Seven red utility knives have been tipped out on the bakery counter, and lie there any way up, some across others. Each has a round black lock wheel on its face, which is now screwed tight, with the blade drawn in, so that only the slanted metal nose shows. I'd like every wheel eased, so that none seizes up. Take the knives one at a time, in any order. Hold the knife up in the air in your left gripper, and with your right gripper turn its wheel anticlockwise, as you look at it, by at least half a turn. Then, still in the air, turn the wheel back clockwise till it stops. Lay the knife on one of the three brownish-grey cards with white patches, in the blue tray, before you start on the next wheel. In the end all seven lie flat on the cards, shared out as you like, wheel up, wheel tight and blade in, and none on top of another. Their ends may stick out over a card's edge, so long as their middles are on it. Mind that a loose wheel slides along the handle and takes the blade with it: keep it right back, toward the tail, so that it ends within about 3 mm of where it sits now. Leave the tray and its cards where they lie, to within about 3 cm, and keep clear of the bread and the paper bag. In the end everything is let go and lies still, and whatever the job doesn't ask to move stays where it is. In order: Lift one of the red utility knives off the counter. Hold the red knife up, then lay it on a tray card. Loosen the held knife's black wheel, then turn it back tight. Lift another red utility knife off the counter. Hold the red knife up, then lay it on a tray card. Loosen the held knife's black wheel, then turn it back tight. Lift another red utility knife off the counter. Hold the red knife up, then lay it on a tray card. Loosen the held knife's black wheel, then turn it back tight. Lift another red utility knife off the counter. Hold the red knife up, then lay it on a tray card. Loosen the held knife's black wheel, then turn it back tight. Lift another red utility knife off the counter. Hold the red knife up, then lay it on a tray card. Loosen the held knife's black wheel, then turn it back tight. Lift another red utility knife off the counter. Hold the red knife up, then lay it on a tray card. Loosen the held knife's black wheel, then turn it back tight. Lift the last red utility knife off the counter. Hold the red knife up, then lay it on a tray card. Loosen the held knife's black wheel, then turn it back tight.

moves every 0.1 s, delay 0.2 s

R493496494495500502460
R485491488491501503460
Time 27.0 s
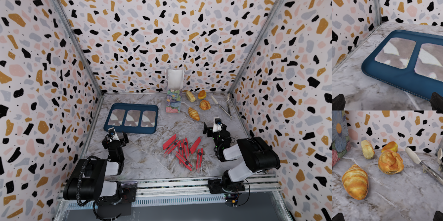C552 R582697379497519598600492504098 L421699356461526588592505539098

R476484481485501504466
R474486478480503503487
R484500481478505501493
R487512477472506498500
R487517473469506495500
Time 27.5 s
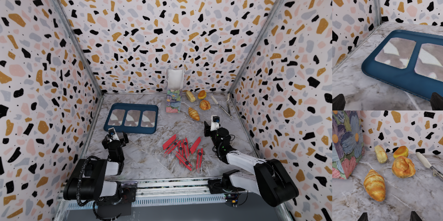C552 R570684373490525596599498510047 L421699356461526588592505539098

R489509476475505495500
R488502474477504494500
R487504470476504493500
R491504476481504494500
R488505474480503493500
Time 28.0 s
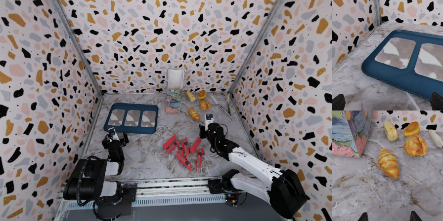C552 R561685364492553585599496512046 L421699356461526588592505539098

R487510471477503492500
R490506478482503493500
R487503476482503495500
R487505472480503495500
R489502477484503496500
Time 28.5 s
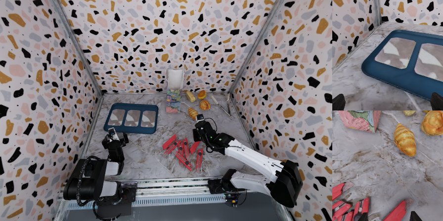C552 R552686356493571570599494516046 L421699356461526588592505539098

R485502474482503497500
R484504470479504497500
R485502476482503498500
R485503474482504499500
R490504474482505499500
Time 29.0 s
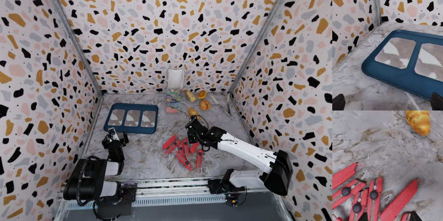C552 R542686348494584553598495517046 L421699356461526588592505539098

R487502475483505499500
R491502479487504499500
R495502481488504498500
R497501483489504498500
R495500485490504498500
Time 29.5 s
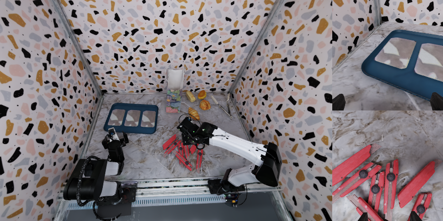C552 R536687341495592539599499514046 L421699356461526588592505539098

R496500486491504498500
R497500487491503498500
R498499488492503498500
R498499488492503498500
R498500487493502497500
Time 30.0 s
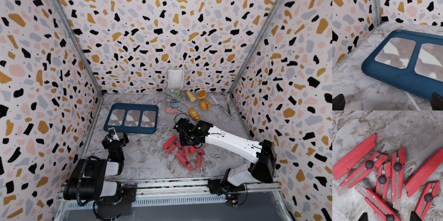C552 R533688338495595531599502510046 L421699356461526588592505539098

R500500490494502497500
R503500492496501497500
R505499494497501497500
R505498495497501497500
R505498495498501497500
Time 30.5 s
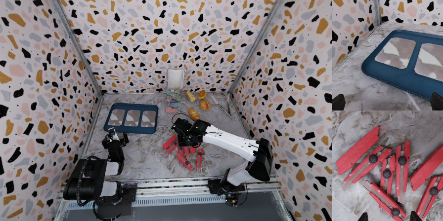C552 R531688336495596527600502509046 L421699356461526588592505539098

R505498496498500497500
R504499496498500497500
R503500497
R502501498
R501501499
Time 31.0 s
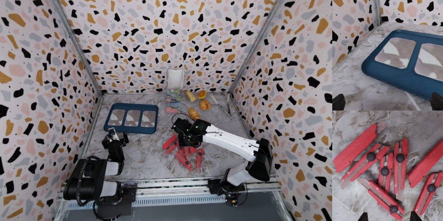C552 R532687335497597525600501508046 L421699356461526588592505539098

hold
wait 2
R508505499498502501500
R517511497496505502500
R528520495493508502500
R536526493491511503500
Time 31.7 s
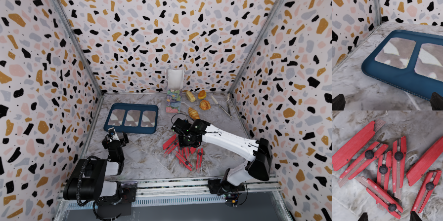C552 R533688334499597523600500508046 L421699356461526588592505539098

R533524494492511504500
R531525493492511505500
R528524493493511505500
R526523494493511505500
R518517495495508505500
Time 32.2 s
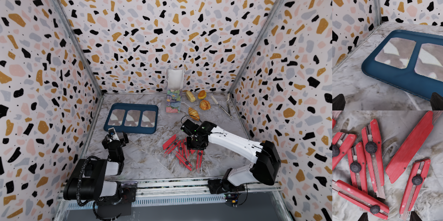C552 R547699332501599511600500492046 L421699356461526588592505539098

R514514496496507504500
R512513496497506504500
R513512496497506503500
R513511496497505502500
R511509496497504502500
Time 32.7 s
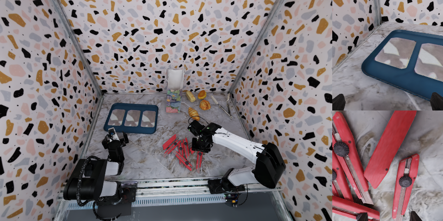C552 R554704331499600505598502481046 L421699356461526588592505539098

R510509496498504502500
R510509495498503502500
R510509495498503501500
R510508495498503501500
R508506496498502501500
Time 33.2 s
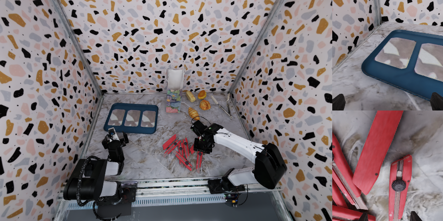C552 R556707331498600502597503476046 L421699356461526588592505539098

R507505496
R505504496
R504504496
R505504496
R505504496
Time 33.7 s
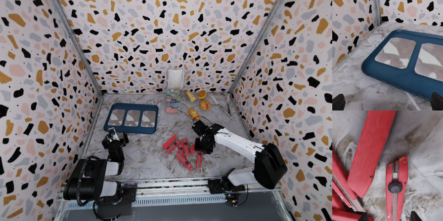C552 R557707331497600501596503474046 L421699356461526588592505539098

R504503496
R501500498
hold
hold
hold
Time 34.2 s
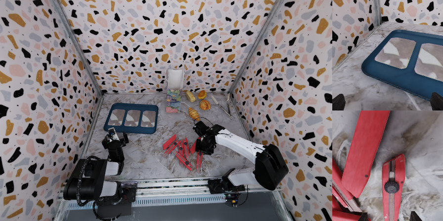C552 R558708330497600501596503474046 L421699356461526588592505539098

hold
R502510499
R503518497500501499500
R503519497
R501517501
R498515504
R498515504
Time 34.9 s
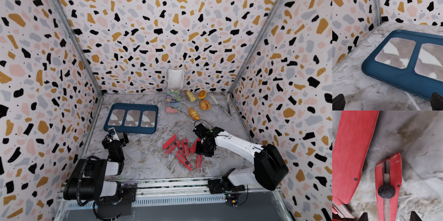C552 R559713328497600500597503474046 L421699356461526588592505539098

R499515503
R499510503
R500510502
R500510502
R500512501
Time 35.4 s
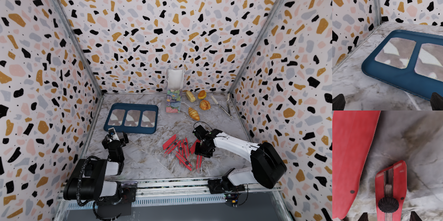C552 R559717329496600501597504474046 L421699356461526588592505539098

R500512501
R500509501
R500506501
R501504501
R501504500
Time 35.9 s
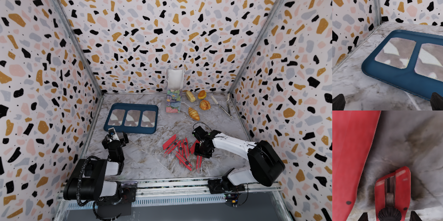C552 R559720329496600501597504474046 L421699356461526588592505539098

R502504499
R502504499
R502503499
R501502500
hold
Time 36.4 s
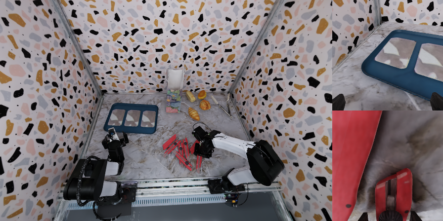C552 R559721329497600501597503474046 L421699356461526588592505539098

hold
hold
R500500500500501500460 L509498496500500499465
R500500500500500500460 L519496492501500498465
R500500500500500500468 L529493486501501498481
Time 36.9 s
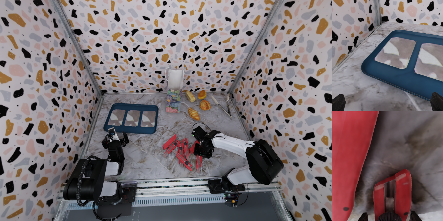C552 R559721329497600501596503473033 L422699356461526588592505539082

R500500500500500500468 L531492481
R500500500500500500468 L530496477498497499500
L529499476496496500500
L516504481495494501500
R500487500 L514501482495494504500
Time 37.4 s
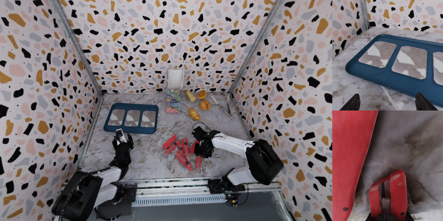C552 R559721329497600501596503473033 L439693351469523592595502531064

R500475500 L519496483496495506500
R500474500 L518492486498496505500
R489467508 L519491485497498506500
R481466511 L519492483495500508500
R483472510 L516493486496500507500
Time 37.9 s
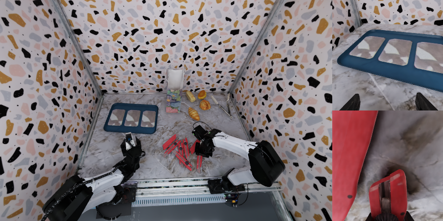C552 R559716329498600500596502473032 L449693346469525592595508530064

R479474509 L513494487496500508500
R478474508 L510496487496500509500
R471469512 L516495486495503510500
R465471516500499503490 L518493487496504510500
R464476514501498505490 L517493487496503511500
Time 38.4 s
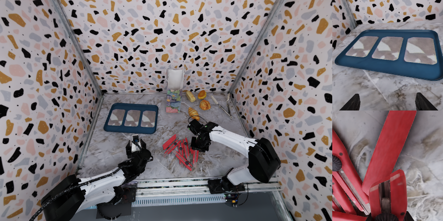C552 R549706335497600501596503473032 L460690341475527593597516521064

R463480513501497507490 L516495487496503512500
R459482513501496508490 L516495487496503512500
R455482515501496510490 L514494487496503512500
R453483516501495511490 L514493487497503512500
R465486511501497509490 L507494490498501510500
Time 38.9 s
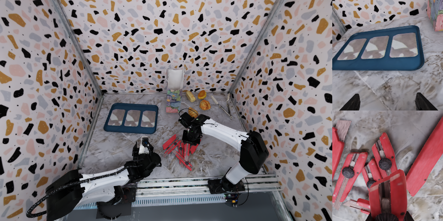C552 R535700342492600504597509477032 L471688337482530594596525510064

R464486511501497509490 L508494490499502510500
R461485513502496510490 L510493489499503510500
R452483517503496512490 L517491487499504510500
R462485512502496510490 L510491491500502508500
R461484513503496511490 L509492491500502508500
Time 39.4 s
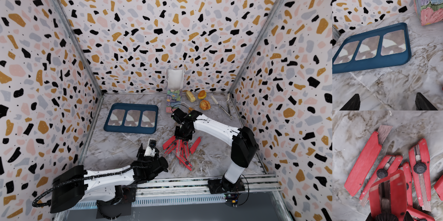C552 R523698347484599504597516481032 L479687333488533594594533500064

R458483515503496511490 L510492490500502508500
R451481519504496513490 L518490487500504507500
R460483514503497511490 L512490491501502506500
R460483513503497511490 L510491491501502505500
R457481514503496511490 L512491490501502505500
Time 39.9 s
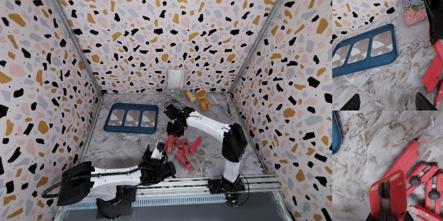C552 R510696353476597506596524485032 L488685329494535593593536492064

R449480518504496513490 L519489488501504504500
R461483511503496511490 L513490491502502503500
R475486504502497508490 L501498510502500503500
R486486501501498507490 L494505526502498504500
R487486502502498506490 L492510535502499505500
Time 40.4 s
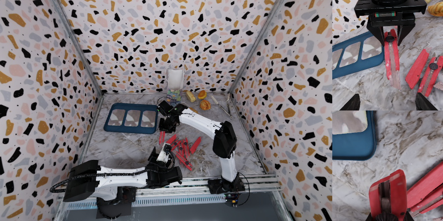C552 R499694358470595508594531487032 L496683326499536593593536487064

R487486502502498506490 L496508529501500504500
R488486502502498506490 L502506523501503503500
R489488501501499505490 L505505519501503502500
R492493500501499504490 L501508518500502503500
R495496500 L500508516500502503500
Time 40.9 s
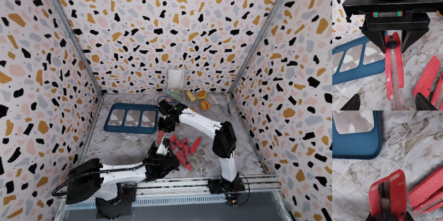C552 R497692358466594508593534488032 L494686337496534594592537491064

R498498500 L500506513500502503500
L499506510500502503500
L499506509
L498507509
L497507509
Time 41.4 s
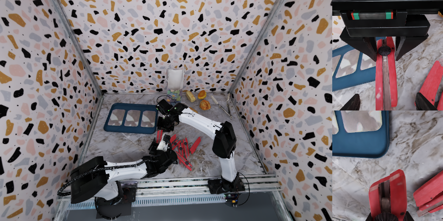C552 R495691358464593508592537489032 L494688342497534594592537489064

L497507507
L497506504
L497505502
R502500499 L496505501
L495505501
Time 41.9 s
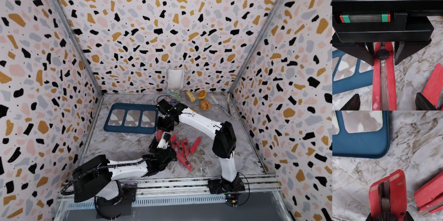C552 R495691358464593509592537489032 L495688345498534594592538489064

L496504500
L498503500
R501498501
R501498501
R500498501
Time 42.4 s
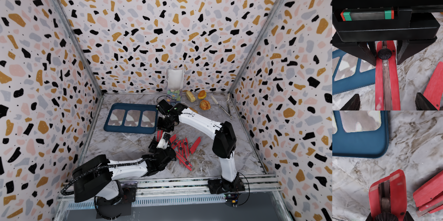C552 R495691358464593508593536489032 L494690345497534594591539489064

R500498501
R500498501
R500498501
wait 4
L499500500500499500460
L499500500500500500460
L499500500500500500460
L499500500500499500472
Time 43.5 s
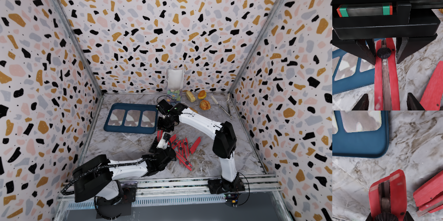C552 R495691358464593508592537489032 L494690345497534594591539488028

L499500500500499500473
L499499500500500500473
R500499500500500500514
R500499500500500500511
R500499500500500500510
L500498500
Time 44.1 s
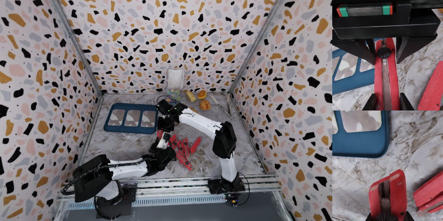C552 R495691358464593508592537489043 L493690345497535594591540488028

L501497500
L501497500
L502497501
L502497501
R502493500 L502497501
R505487500 L502497501
R507482503498502499500 L501497501
R508482506496504498500 L501497501
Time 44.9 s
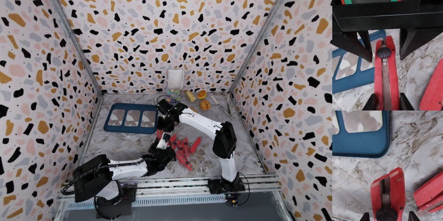C552 R495689358463593509592537489043 L493690345496535594591541488028

R508489505489521499500 L501497500
R509504502481538500500 L500498500
R509520497473550500500
R507523496471556501500
R504525498476545500500
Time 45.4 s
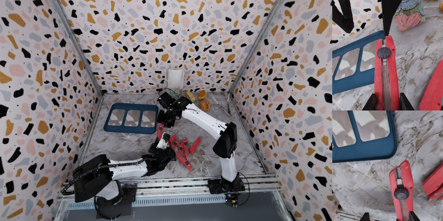C552 R495679360461591512584541463043 L493690345497535594591540488028

R502528499482533499500
R501530500486522497500
R500533500488516497500
R499534500490513496500
R499533500492510496500
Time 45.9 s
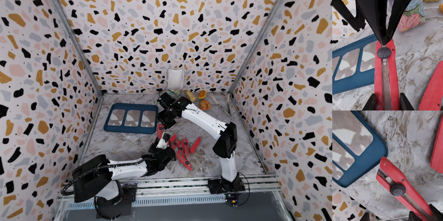C552 R495679360462592511559534426043 L493690345497534594591539489028

R500531499493506496500
R501529499494504496500
R502528499495502495500
R502526499495501495500
R502526499495500495500
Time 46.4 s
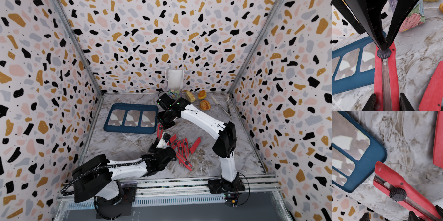C552 R494681360461592511552532421043 L493690345497534594591539489028

R502523498496500495500
R502516498497500497500
R501506499
hold
R499498500
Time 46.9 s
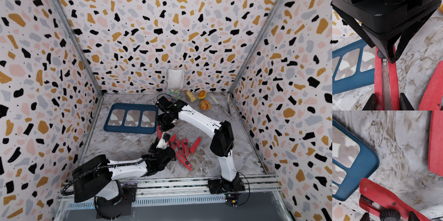C552 R495688360466594507553526419043 L493690345497534594591539489028

R500498500
R500498500
R500498500
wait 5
R500498499500500500495
R500498499500500500495
R501498499500500500493
R501499500500500500493
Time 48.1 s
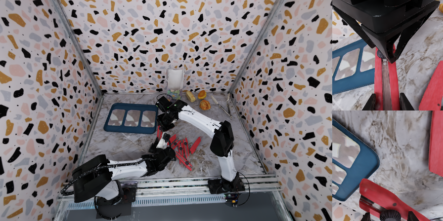C552 R495688360466594508553526419039 L493690345497534594591539488028

R501499500500500500493
R500499499500500500493
R500499499500500500493
R501499499500500500493
R501499500500500500493
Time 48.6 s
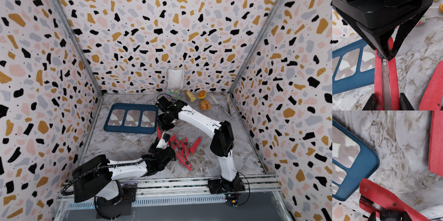C552 R495688360466594508553526419026 L493690345497534594591539488028

R500499500500500500493
R499498501501500501493
R499498501501500501495
R500498501501500500495
R500498501501500500506
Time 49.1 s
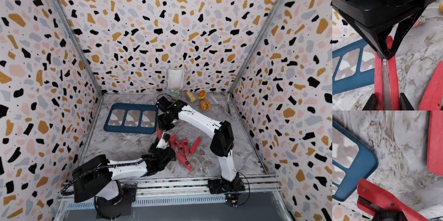C552 R495688360466594507553525419021 L493690345497534594591539488028

R499498501
R500498501509478498500
R500498502517456496500
R500498502524437495500
R500498502528427494500
R499498502530422493500
